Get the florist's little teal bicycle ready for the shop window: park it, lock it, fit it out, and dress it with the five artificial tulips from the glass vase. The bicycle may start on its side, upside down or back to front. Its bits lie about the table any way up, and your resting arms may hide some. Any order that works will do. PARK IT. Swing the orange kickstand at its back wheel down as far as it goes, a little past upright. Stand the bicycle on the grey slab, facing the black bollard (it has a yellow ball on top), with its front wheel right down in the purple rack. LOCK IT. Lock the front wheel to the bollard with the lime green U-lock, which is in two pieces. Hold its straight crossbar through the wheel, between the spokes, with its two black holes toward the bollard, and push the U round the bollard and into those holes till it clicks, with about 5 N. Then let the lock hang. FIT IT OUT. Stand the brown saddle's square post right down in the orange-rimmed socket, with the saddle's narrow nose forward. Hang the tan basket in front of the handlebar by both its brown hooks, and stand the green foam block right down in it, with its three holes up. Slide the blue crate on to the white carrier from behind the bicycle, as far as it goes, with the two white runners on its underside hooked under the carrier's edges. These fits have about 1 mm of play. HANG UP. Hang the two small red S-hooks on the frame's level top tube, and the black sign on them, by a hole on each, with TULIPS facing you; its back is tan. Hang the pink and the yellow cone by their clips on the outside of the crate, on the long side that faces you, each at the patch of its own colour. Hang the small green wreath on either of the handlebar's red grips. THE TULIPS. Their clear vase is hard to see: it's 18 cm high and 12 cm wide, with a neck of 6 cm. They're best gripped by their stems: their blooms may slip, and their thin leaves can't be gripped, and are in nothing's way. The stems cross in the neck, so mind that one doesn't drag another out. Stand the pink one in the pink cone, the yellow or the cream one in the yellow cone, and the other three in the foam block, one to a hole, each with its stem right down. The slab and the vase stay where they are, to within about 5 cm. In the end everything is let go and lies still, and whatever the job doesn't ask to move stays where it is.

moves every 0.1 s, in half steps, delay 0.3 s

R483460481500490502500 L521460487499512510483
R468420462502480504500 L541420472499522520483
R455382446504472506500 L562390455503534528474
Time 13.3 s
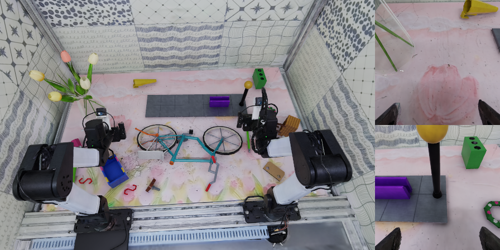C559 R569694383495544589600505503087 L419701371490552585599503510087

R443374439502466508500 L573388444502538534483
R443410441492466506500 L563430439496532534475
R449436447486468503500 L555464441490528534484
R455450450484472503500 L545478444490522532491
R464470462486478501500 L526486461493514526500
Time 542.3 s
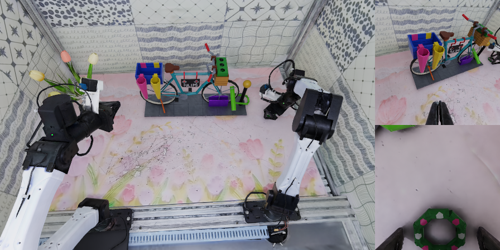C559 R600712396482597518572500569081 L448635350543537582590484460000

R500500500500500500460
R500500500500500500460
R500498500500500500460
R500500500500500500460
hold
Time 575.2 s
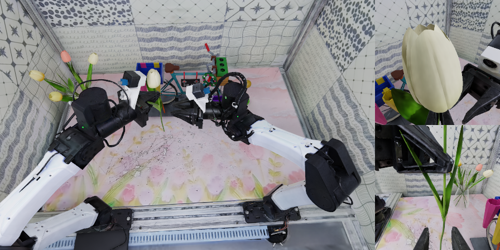C559 R489637348400503507507498600022 L480622349568517572573501431001

hold
hold
hold
hold
hold
hold
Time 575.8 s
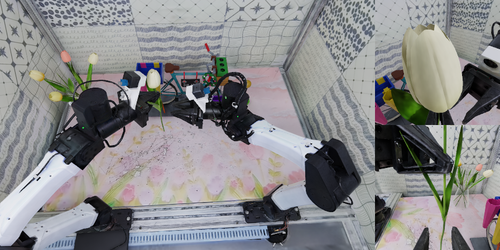C559 R489637348400503507507498600022 L480622349567517572573502431001

hold
R490502503504500502500
R480504507506498504500
R472506509508498504500
R470502508510498505500
R474494505508500504500
R478490505508502504500
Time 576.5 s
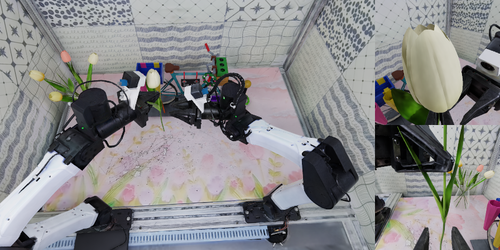C559 R487638348400503506506497600022 L480622349567517572573502431001

R480492505506504504500
R482496505
R480498505
R482498507
R488496507
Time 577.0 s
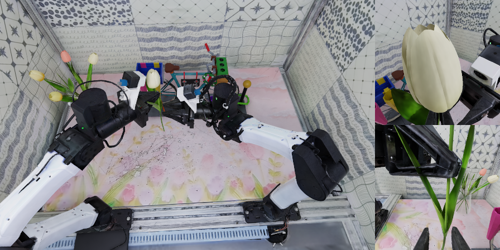C559 R482638349400500504504494600022 L480622349567517572573502431001

R488498507
R486500505
R488502505
R490502505
R492502506
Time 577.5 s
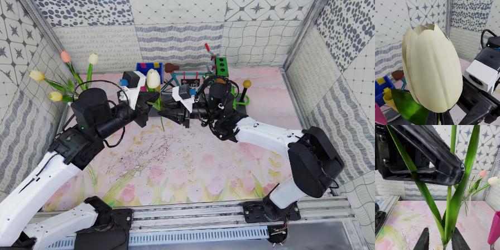C559 R479638349400500505505494600022 L480622349567517572573502431001

R494500506
R496500504
R498500504
hold
hold
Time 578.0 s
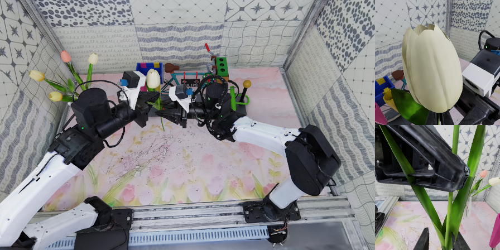C559 R477638349400500505505494600022 L480622349567517572573502431001

R500502502500500500495
R500502500500500500495
R500502500500500500495
R500500500500500500495
R500500500500500500495
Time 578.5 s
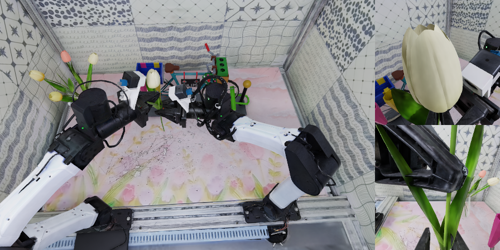C559 R476638350400500506506493600019 L480622349567517572573502431001

R500500500500500500495
R500500498500498500495
R500500498500498500495
R500498496500498500495
R500498494
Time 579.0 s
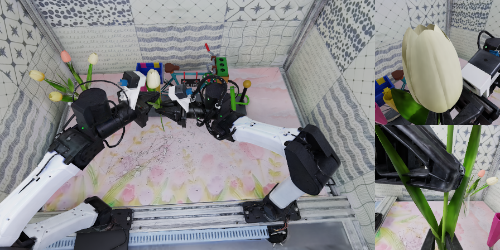C559 R476638350400500507507493600008 L480622349567517572573502431001

R500498494
R500498494
R500498496
R500498496500498500509
R500498496
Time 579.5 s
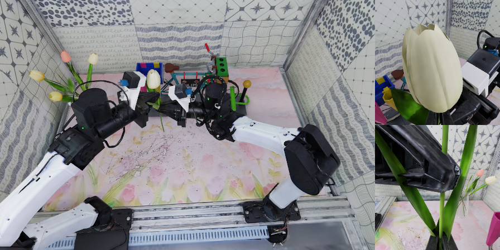C559 R476638350400500508508494600003 L480622349567517572573502431001

R500498496
R500498496
R500498496
R500498496
R500498496
R500498496
R500498496
R500498496
R500498496
R500498496
hold
R500500496500498500490 L500500502500500500519
L500500502500500500518
L500500502500500500514
R503498510
R503500516500508500499
R503498516500508500499 L500504500
R503498514500508500499 L492502492
R503498512500508500499 L487500485
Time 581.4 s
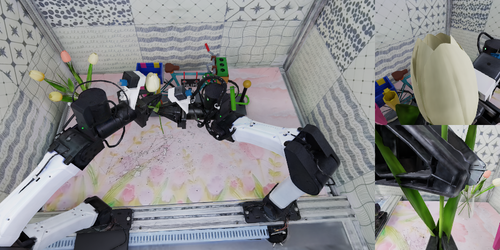C559 R476638348400500502502493600002 L480621349568516572573502431018

R503498510 L479498477
R504498506 L472496469
R502498504 L470498466
L474504469
L481510471
L485514475494504504500
